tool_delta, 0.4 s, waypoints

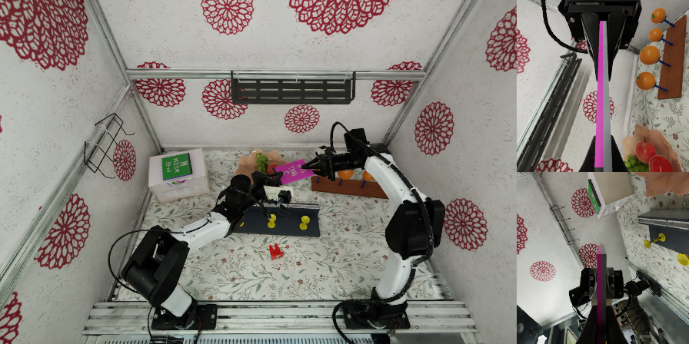R 165 615 515, -97 26 0, 24 91 -34, 6. L 75 631 493, 75 5 66, 24 91 -34, 6. Camera 894, 0 78 63, 100 0 0

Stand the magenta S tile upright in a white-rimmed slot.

R500500500500500500528 L499498500501499500494
